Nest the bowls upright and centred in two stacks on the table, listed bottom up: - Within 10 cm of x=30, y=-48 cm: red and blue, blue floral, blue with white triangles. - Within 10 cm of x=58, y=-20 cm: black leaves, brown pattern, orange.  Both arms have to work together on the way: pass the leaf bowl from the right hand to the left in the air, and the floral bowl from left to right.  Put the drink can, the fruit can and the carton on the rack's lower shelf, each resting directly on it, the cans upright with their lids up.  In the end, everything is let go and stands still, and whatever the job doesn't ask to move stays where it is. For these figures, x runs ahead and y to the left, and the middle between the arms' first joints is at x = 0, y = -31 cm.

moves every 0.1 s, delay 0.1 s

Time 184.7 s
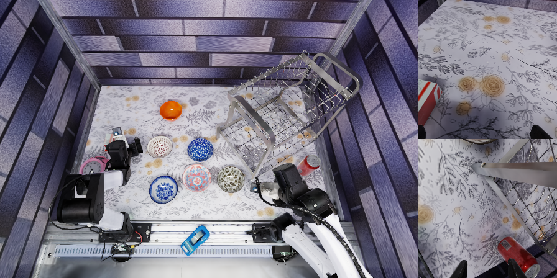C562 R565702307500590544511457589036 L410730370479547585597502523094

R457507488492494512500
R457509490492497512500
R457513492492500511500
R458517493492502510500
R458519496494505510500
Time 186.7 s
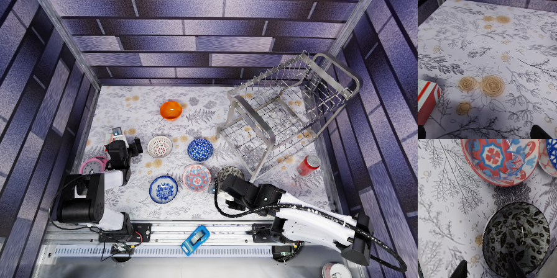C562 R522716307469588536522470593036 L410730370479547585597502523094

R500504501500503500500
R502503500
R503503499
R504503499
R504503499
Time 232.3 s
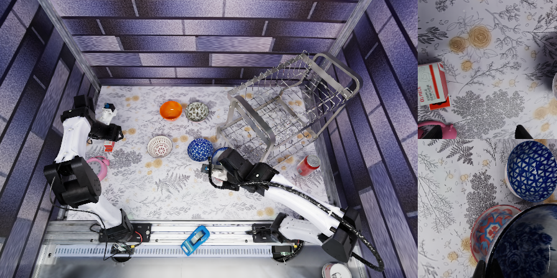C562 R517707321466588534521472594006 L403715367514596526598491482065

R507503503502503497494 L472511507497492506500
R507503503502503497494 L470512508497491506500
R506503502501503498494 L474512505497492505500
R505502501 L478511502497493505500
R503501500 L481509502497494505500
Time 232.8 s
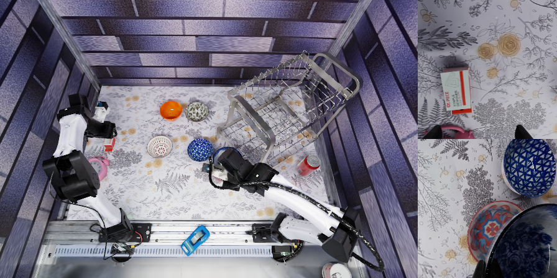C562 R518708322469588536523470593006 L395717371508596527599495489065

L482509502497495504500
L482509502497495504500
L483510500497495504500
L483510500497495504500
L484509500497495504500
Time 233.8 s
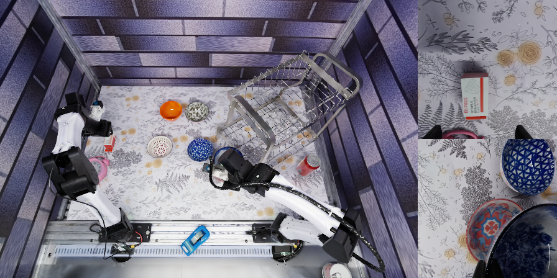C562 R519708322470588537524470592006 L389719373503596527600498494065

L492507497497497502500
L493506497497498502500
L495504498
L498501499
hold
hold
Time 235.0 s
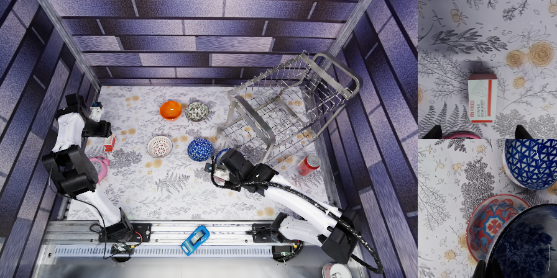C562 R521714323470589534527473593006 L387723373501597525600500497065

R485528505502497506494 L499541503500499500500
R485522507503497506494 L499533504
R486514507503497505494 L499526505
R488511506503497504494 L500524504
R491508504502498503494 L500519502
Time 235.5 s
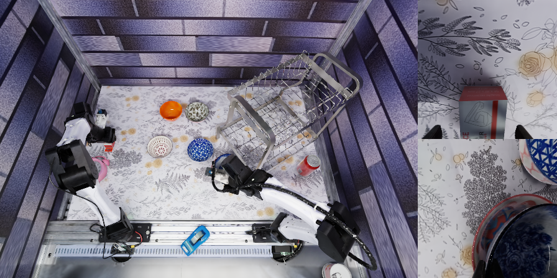C562 R519726323466588534527475593006 L386736374501597524600499498065

R494505503 L501514500
R495503502 L502508499
R495502502 L502506498
R496503501 L503507497499500500493
R496503501 L503506496499500499493
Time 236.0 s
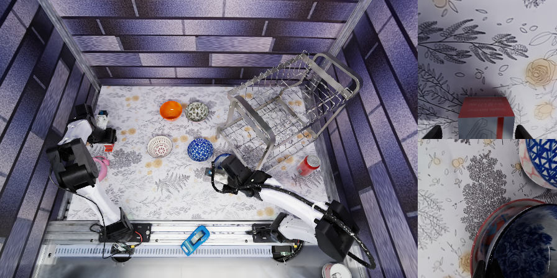C562 R518727324464587535527474593006 L386739375501597525600500498064

R497503501 L502503498499500500468
R498502500 L501502499500500500472
R498501500500499500516 L501501500500500500486
R499500500500499499516
R500500500500499499513 L501486500
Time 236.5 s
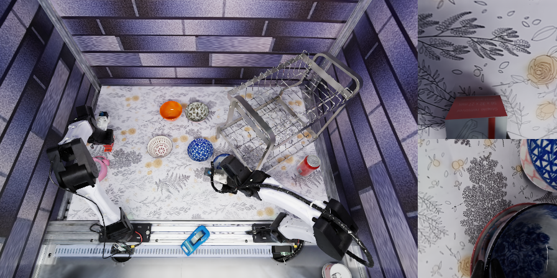C562 R517727324464586535526474593014 L386740374501597525600500499033

R501501499 L500471500
R501501498 L500465500
R500485494 L507451500
R499469490 L515443499502498501500
R502458484498504502540 L528444496502497501500
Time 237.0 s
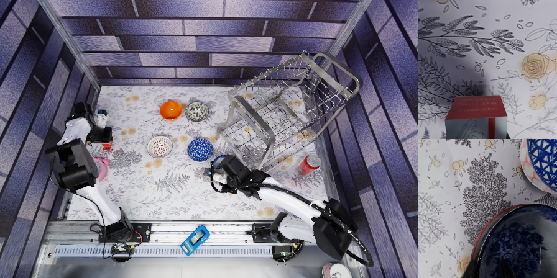C562 R517726324464587534525474593021 L387735374501597522600499499033

R508456477497508504540 L537449496503496501500
R520469469494515505525 L541459493502495500500
R527482464491519506506 L540466491501493500500
R531490463489522507500 L538470489500492500500
R533495464489524507500 L538471487500492500500
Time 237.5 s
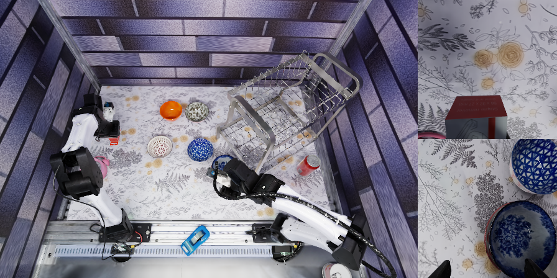C562 R518710316458583537536478591065 L401722373500597524600499502033

R534500464488525506500 L539471487500492500500
R534501464488526506500 L538471487501491501500
R535500467488527506500 L538472486501491501500
R535500469488527506500 L537471486501491501500
R529504482491522503500 L536472485501490501500
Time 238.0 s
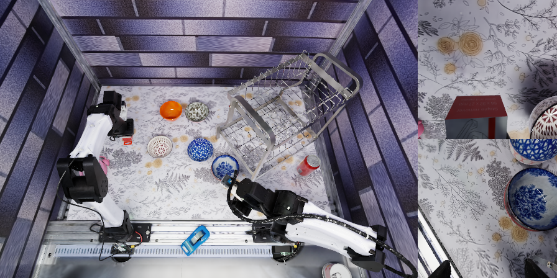C562 R527705301455581538558494581065 L418716370498597523600500509033

R522506493494517500500 L536473485502490501500
R515506501497512498500 L536473484503490501500
R510505502499508498500 L535473483504490501500
R508504502500505498500 L534476481504490501500
R507503502500504498500 L533480479504489501500
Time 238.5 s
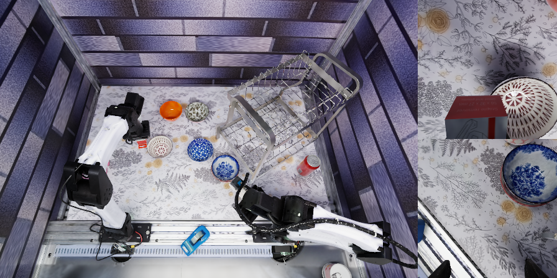C562 R531705297458582539569501572065 L435712364496598521599500516033

R505503501 L532485477503489501500
R504503500 L530490474502489501500
R502502500 L528495471501489501500
L527496471502489502500
L526497470502489502500
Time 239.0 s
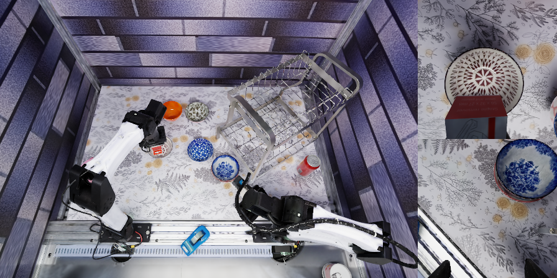C562 R533706298461583540571500570065 L452712355494598521597501525033

L526498471503489501500
L523500471503489501500
L522501471503489501500
L523501473504490501500
L523502474504490500500
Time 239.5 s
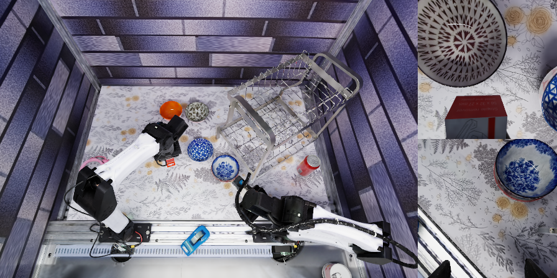C562 R533706298461583540571500570065 L464716344491598520595502532033

L522504474504490500500
L521506474504490500500
L521508473504490501500
L521509474504490501500
L512506484503492501500
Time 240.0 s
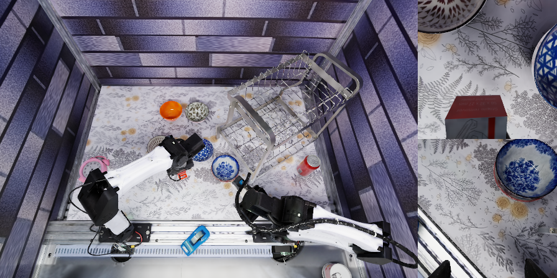C562 R533706298461583540571500570065 L476721331490597521592501539033

L509508486502492502500
L508508487502493503500
L509509484502494503500
L506506487501496503500
L502504490501496503500
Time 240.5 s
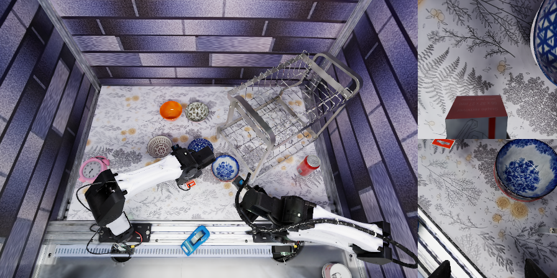C562 R533706298461583540571500570065 L482725326490597521589500545033

L501502493502496503500
L502503492502497503500
L501503492501498503500
L500502493501498503500
L499502493501498504500
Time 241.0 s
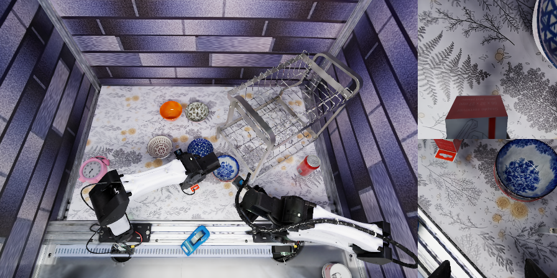C562 R533706298461583540571500570065 L485727323490597521588499548033

L499502492501498504500
L499502493501499504500
L497500496501499503500
L495498499501500503500
L494498499501500503500
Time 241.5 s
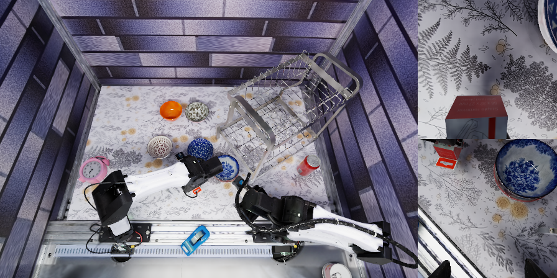C562 R533706298461583540571500570065 L487728320489597521587499550033

L494498499501500504500
L494498499501500504500
L494498499501500504500
L495498499500501503500
L496498499
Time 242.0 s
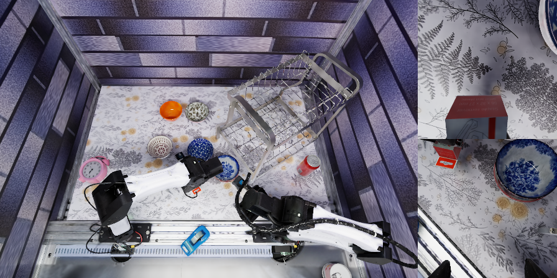C562 R533706298460582540571500570065 L486728320488597522586500550033

L498498499
hold
hold
L502499501
L502498501
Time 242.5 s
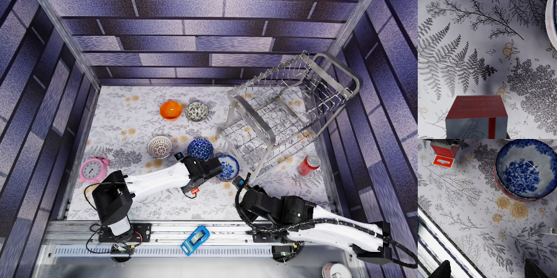C562 R533706298460582540571500570065 L485728320486597521587502550033

L502499501
L502499501
L502499501
L502499501
L502499501
L502499501
L502499501
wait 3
L501512500
L501524500
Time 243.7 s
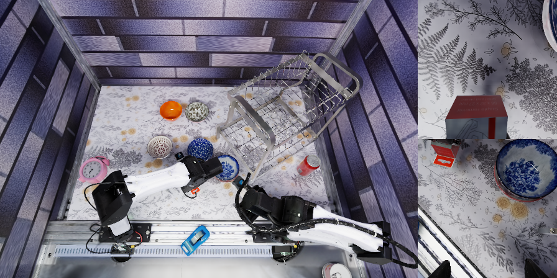C562 R533706298460583540571500570065 L486728320486597522587501550033

L499531499
L497536498
L498530499
L499525499
L498517499
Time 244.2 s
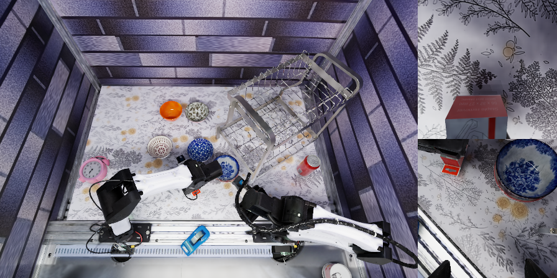C562 R533706298460583540571500570065 L486737321487597522587501550033

L497512498
L496509498
L495508497
L494508496499499502522
L493509496499499503522
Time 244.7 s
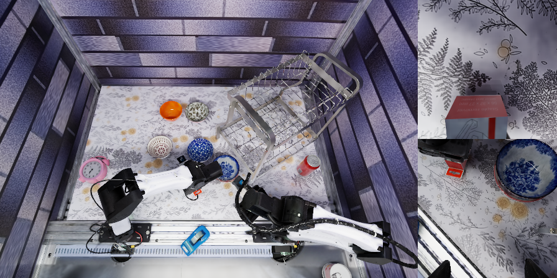C562 R533706298460583540571500570065 L487738321489597523587498549037

L494508496499499503512
L496505498
L498487499
L499470500
L500463500
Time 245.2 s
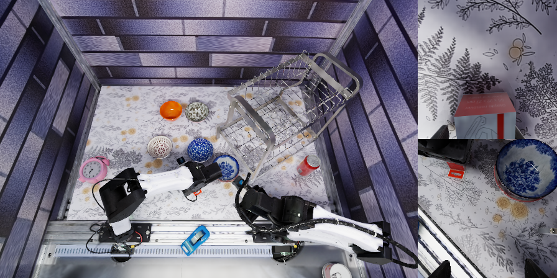C562 R533706298460583540571500570065 L485740320486597521587502549054

L498452503503498498482
L493447504504496498482
L488448504505495499491
R490503504501501501500 L479453510507491500500
R480507508502503501500 L470460514509487501500
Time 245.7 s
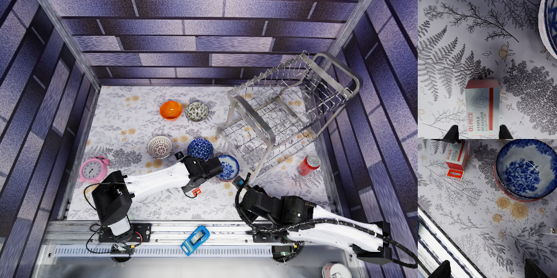C562 R533706298460582540571500570065 L485726321486596524586499551037

R470511513503505502500 L460469520511484501500
R464512517504507503500 L456475524513483501500
R462509521506509505500 L453482525514483501500
R460506522507510507500 L453487524513484501500
R459505523507510507500 L456489526514484500500
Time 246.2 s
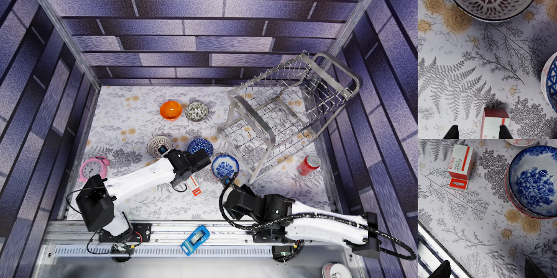C562 R522712301462582542573498569065 L471719328479592532576495565037

R460505523507511507500 L459489528515485499500
R460506523507511507500 L460489528516485498500
R459502522507511509500 L460490528516486498500
R458501523507510509500 L460490529516486498500
R458498523508510509500 L462490529516487499500
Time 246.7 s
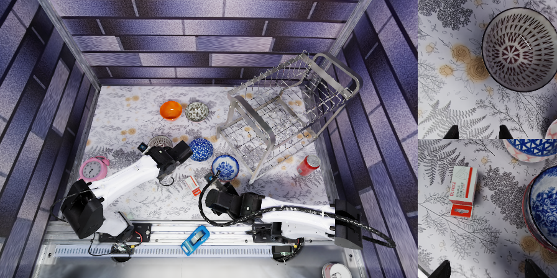C562 R508720307466580549578495562065 L454718337471587539562486577037

R466491519507508509500 L474490522512491499500
R469490518507508509500 L478490520511493499500
R472490517506508508500 L480490519511494499500
R473494516505508507500 L478491518510494500500
R478495514505507506500 L481490515509495500500
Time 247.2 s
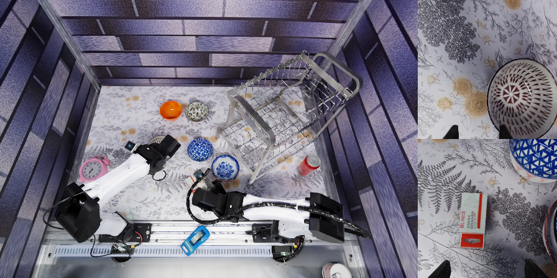C562 R498723312465576555582496557065 L443719343465583544551478583037

R481494512505506505500 L489490512508497500500
R483493512504506505500 L494490508506499499500
R484493511504505504500 L496490506505500499500
R486493511504505504500 L496490505504500499500
R487494510504505503500 L496491504504500500500
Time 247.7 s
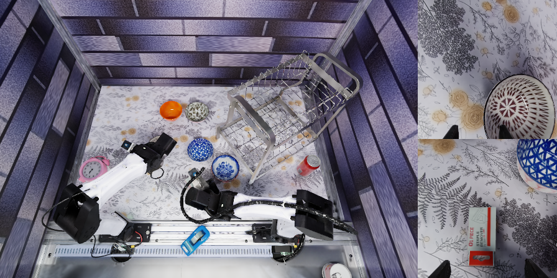C562 R492724314465574557584497554065 L440718346463581546549475584037

R487495510504505503500 L496491504504500500500
R487495510503505503500 L497493503503500500500
R490494509503505503500 L498495502
R492493508503504503500 L499498501
R494492507503504502500
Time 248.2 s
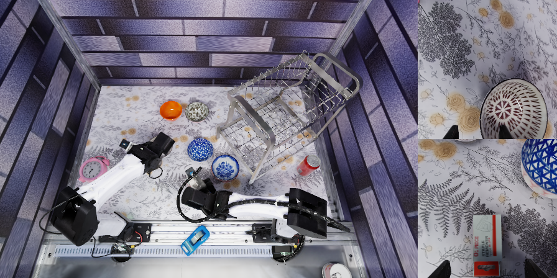C562 R489725315465573559585498553065 L439716347464580548549472583037

R495493507503504502500
R496494507503504502500
R496495506502503501500
R497495505502503501500
R498496503
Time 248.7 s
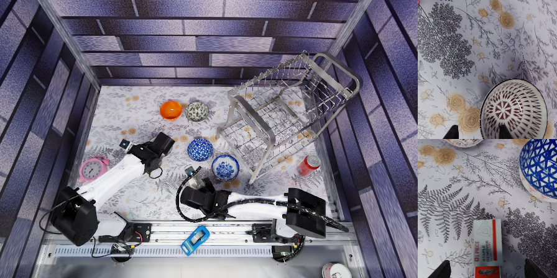C562 R488724316466572561586498551065 L439716347464580548549472583037

R500499502
hold
hold
hold
hold
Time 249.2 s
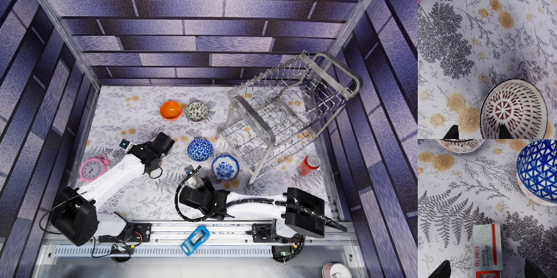C562 R488723317466571562587498549065 L439716347464580548549472583037

hold
R498511503500498500500 L503513503
R496522506500496500500 L506526507
R494532510500495500500 L507538509
R495540510499493499500 L508545509
R496536509499494500500 L508537509
R494529507499494501500 L508529510
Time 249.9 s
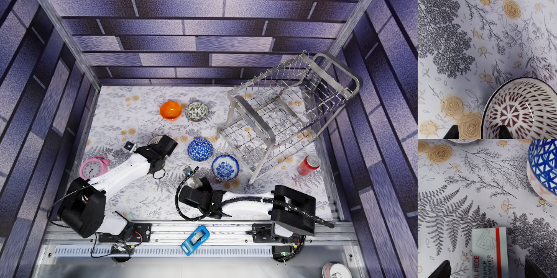C562 R486732320466571562586497552065 L440726349463580547549474583037

R494523503499495502500 L506518507502499498500
R496522503499496502500 L504512504
R500517501499497501500 L502508500
R502512501498497500500 L500508498
R503507500 L500508497499500500485
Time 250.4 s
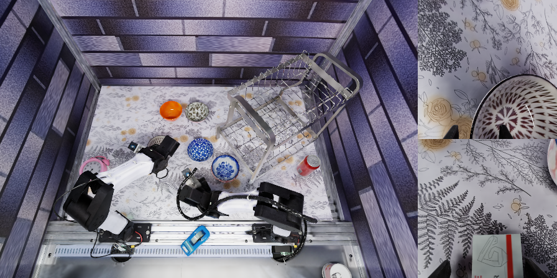C562 R484739321463570561584498554065 L442730351464579549549471582037

R504506500 L499509497499500500486
R505506500498498500492 L499508497499500500470
R505507500498498499492 L500505498499500500477
R505506499499499499468 L501503499499500500493
R502503499499499500472 L501503499
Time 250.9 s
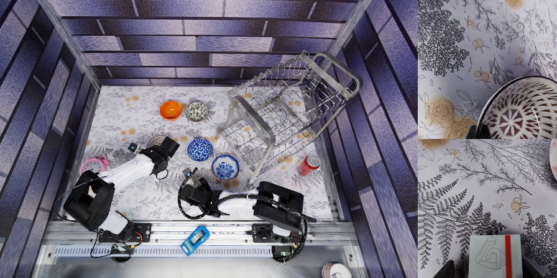C562 R485740321462571560583498555052 L442732351464579549548471583006

R501501499500499500486 L501488499499500500496
R501501499 L501472499499500500495
R501501499 L501467500
R501483499 L506455508501502499495
R501465499 L511447514503503498496
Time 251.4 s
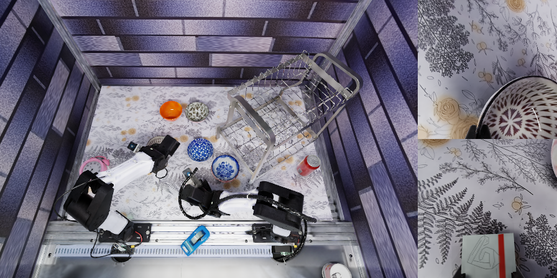C562 R485741321461571559583498556033 L441729350462580546549476584006

R506452497499497497500 L517449522504506497496
R507441498500494497500 L519457526504508497496
R508450498501494497500 L516471521502508499496
R520464494500489491500 L518478524500509500496
R528474490500485486500 L521479529500510500496
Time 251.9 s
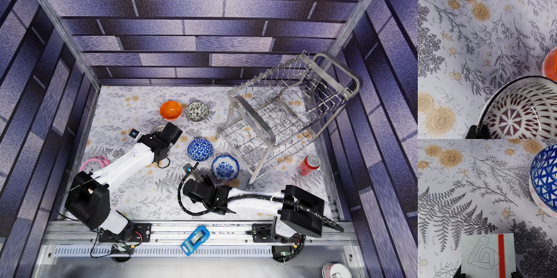C562 R487725320460572557580497560033 L447716357466580550553473580006

R535474487499480485500 L525473535502511498496
R536471485499478486500 L526470538503511497496
R537474483499476486500 L526469538503512498496
R538478481499475486500 L526470538503512498496
R539481480499475486500 L526471537503512498496
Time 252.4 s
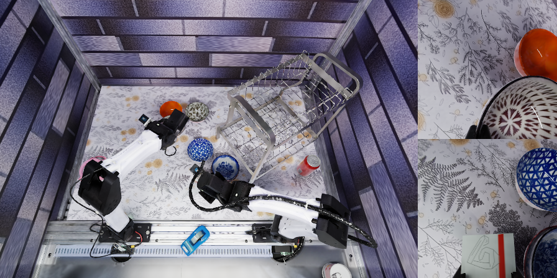C562 R500716316459579546563487577033 L456711370471580552562474574006

R540481480499476488500 L525472537502512498496
R541481480499476489500 L526472537503513498496
R541481480500477490500 L526472538503513498496
R541482480500477491500 L527474537503513498496
R540482481501478492500 L527475538503513498496
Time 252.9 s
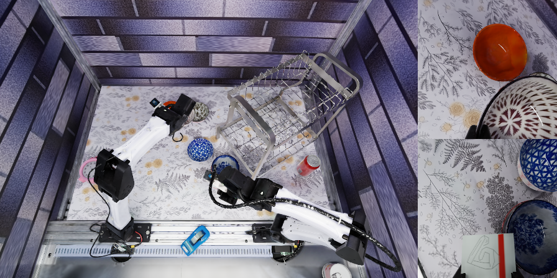C562 R518709310459585534536481591033 L467706385479581555572475564006

R541482483502480493500 L527478538503514497496
R541481483503481493500 L526481537502514497496
R542482485503484493500 L526488536503514497496
R542483486504485493500 L526493535503514497496
R543486488504489492500 L519492524503510498496
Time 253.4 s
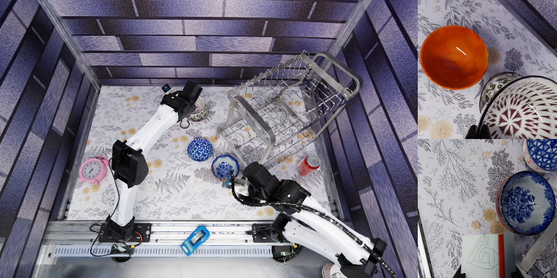C562 R533705307461587531521476595033 L476706397487581556580475555006

R543488489505492492500 L513487515504507497496
R543490492505496491500 L506480508504504497496
R543490494505500491500 L505475507505503496496
R543492495503504490500 L505475507506503496496
R543492495503507491500 L505477508506502495496
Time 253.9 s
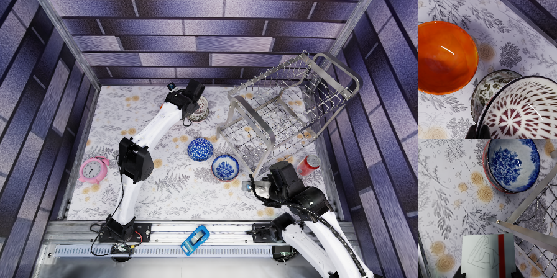C562 R554702307473588538521466592033 L479709400489583555583477550006

R541493495502510492500 L504481507506502496496
R540493494501513492500 L503481507506501496496
R536493494500515494500 L503482506505501496496
R534493494499517496500 L503484503504500497496
R530494495500519500500 L502486502504500498496
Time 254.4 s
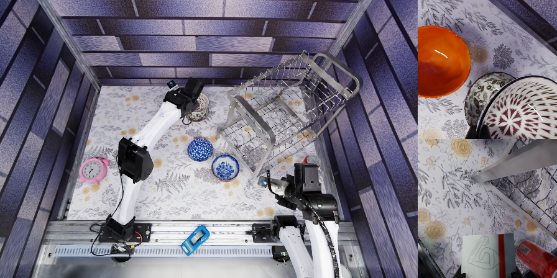C562 R570702307491590543538464585033 L479707402492582557584475549006

R525494496500519503500 L500490500
R517496500501517508500 L500494499
R512497504501516512500 L500497498
R506499512503513517500 L499502498
R502501518505511521500 L499506498
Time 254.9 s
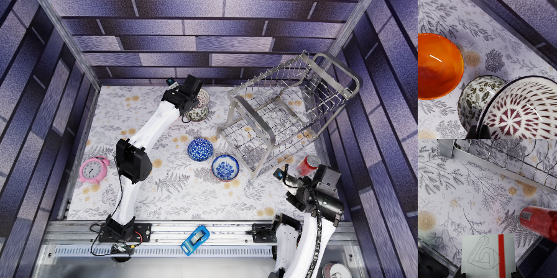C562 R582703307500590543565467569033 L480702402494579560583470547006

R497502526508507524500 L499507498
R493505530510505526500 L499505498
R490507532511501526500 L500503499
R489506531511499524500
R489503528511498520500
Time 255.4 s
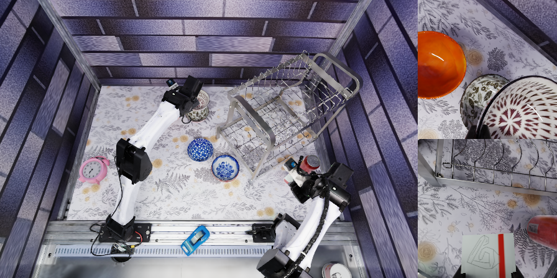C562 R583707315481585549580484558033 L480704402493580559583472548006

R490500524510498517500
R490499519508498514500
R492499515507498513500
R492499512505499511500
R492499511505499511500
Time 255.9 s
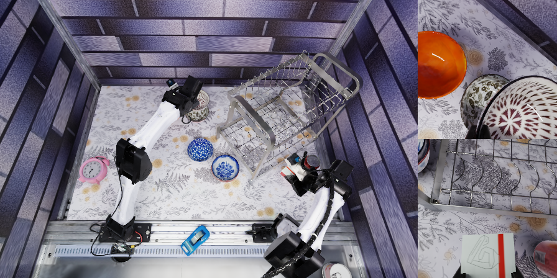C562 R582711323467577554580493559033 L479704402493580559583472548006

R491499510504499510500
R491499509504499510500
R492499507503499509500
R492497505502499508500
R492495503502499507500
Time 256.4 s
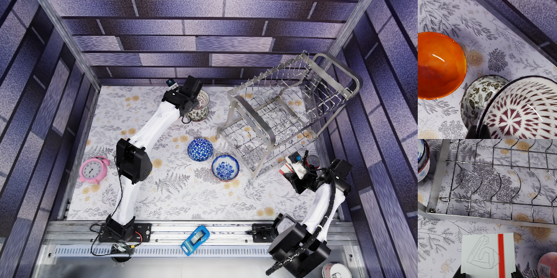C562 R582713326461573556580497560032 L479704402493580560583472548006

R492495501501500506500
R492495501501500505500
R493495500501500505500
R494496500500500505500
R495497499500500504500
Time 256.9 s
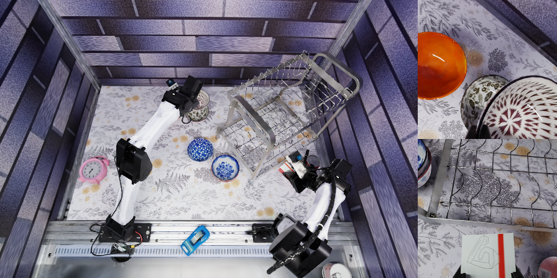C562 R581712327459571557580498560032 L479704402493580560583472548006

R496498498
R498499498
hold
hold
hold
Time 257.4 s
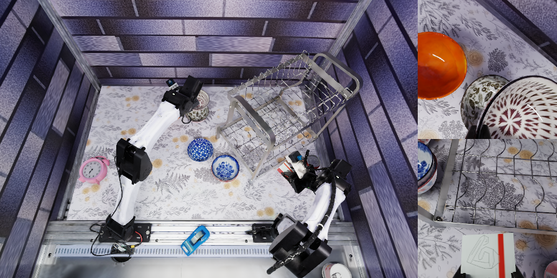C562 R580711326456570557580501560032 L479704402493580560583472548006

hold
hold
R495501509 L500511505500500499496
R489503517 L501523510501500498496
R485505524 L502534509
R487508526500503498500 L502538507
